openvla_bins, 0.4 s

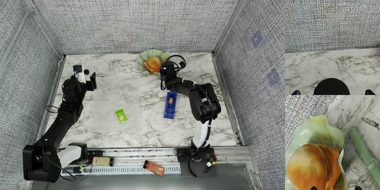R 155 -160 1087, 2 -46 89, 59 72 36, 39. L -292 -109 894, 7 -74 67, 100 6 -5, 69. Camera 965, -1 -50 -87

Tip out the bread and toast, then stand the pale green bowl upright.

128 114 160 127 128 128 104 122 166 109 121 131 117 190
